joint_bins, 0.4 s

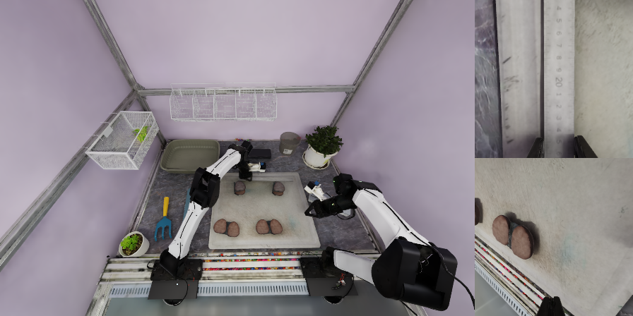R joints -13 73 49 -73 -33 -29, 186 -251 118, 4 55 -83, 25 -81 -52, 0. L joints -31 148 134 -67 19 58, 429 -16 27, -5 -36 -93, -100 1 6, 24. Camera -52 57 795, 63 0 -77, -1 -100 -1

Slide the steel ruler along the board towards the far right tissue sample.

128 128 128 128 128 128 0 128 130 131 126 128 128 26
